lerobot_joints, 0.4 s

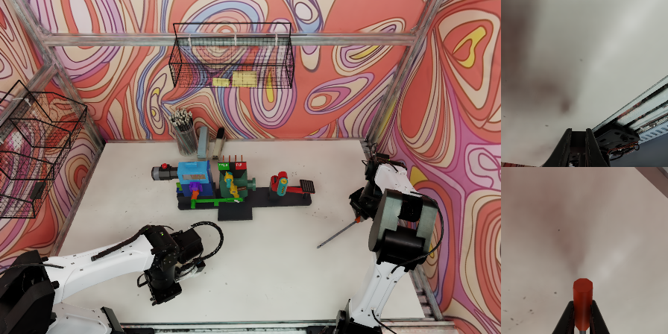R joints -18 112 84 -62 1 39, 343 -420 53, -1 -1 -100, -84 -54 2, 14. L joints -49 81 48 -70 -2 9, 110 185 56, -13 19 -97, -85 -53 1, 13. Camera -129 -56 880, 64 0 -77, -1 -100 0
{"right_j1.pos": -17.6, "right_j2.pos": 111.9, "right_j3.pos": 83.6, "right_j4.pos": -62.3, "right_j5.pos": 1.1, "right_j6.pos": 39.0, "right_grip.pos": 15, "left_j1.pos": -49.5, "left_j2.pos": 81.0, "left_j3.pos": 48.3, "left_j4.pos": -69.9, "left_j5.pos": -2.1, "left_j6.pos": 8.7, "left_grip.pos": 14}

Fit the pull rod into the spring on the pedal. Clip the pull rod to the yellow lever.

{"right_j1.pos": -17.5, "right_j2.pos": 109.5, "right_j3.pos": 84.8, "right_j4.pos": -63.9, "right_j5.pos": 1.5, "right_j6.pos": 39.2, "right_grip.pos": 1, "left_j1.pos": -48.4, "left_j2.pos": 81.4, "left_j3.pos": 51.6, "left_j4.pos": -74.1, "left_j5.pos": -2.7, "left_j6.pos": 10.0, "left_grip.pos": 1}
